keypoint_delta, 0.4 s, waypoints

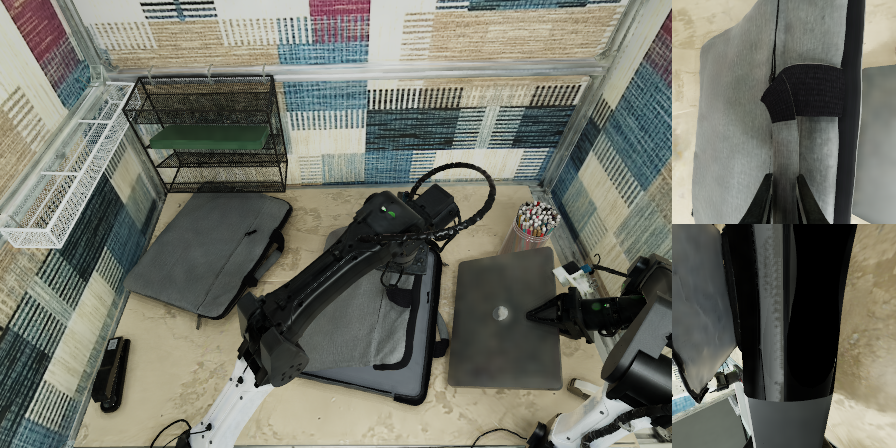R 373 740 370, -76 60 25, 59 80 -13, 15. L 102 657 454, 8 90 42, 98 0 -18, 18. Camera 876, -2 77 64, 100 3 0

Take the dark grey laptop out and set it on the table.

R496497497504507493485483495 L500500500482500503517499497
